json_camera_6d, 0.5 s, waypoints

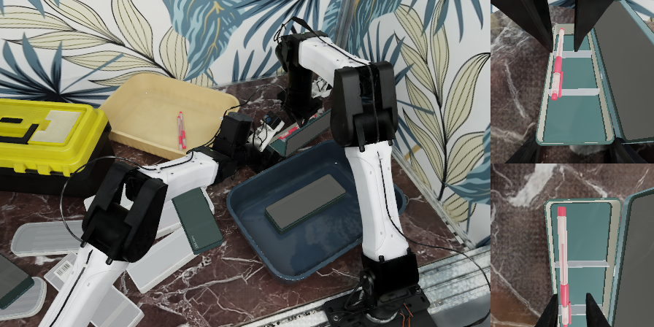R 144 -112 944, 10 57 82, 64 59 -49, 27. L 73 -30 923, 65 -9 75, 65 59 -49, 67. Camera 704, 1 -64 -77
{"right": {"position": [0.144, -0.112, 0.944], "rotation": [0.763, -0.571, 0.301, 0.638, 0.593, -0.491], "gripper": 0.027}, "left": {"position": [0.073, -0.030, 0.923], "rotation": [0.395, -0.805, -0.443, 0.646, 0.586, -0.489], "gripper": 0.067}}

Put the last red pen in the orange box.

{"right": {"position": [0.145, -0.112, 0.948], "rotation": [0.763, -0.571, 0.302, 0.638, 0.592, -0.493], "gripper": 0.029}, "left": {"position": [0.073, -0.030, 0.923], "rotation": [0.395, -0.805, -0.443, 0.646, 0.586, -0.489], "gripper": 0.064}}
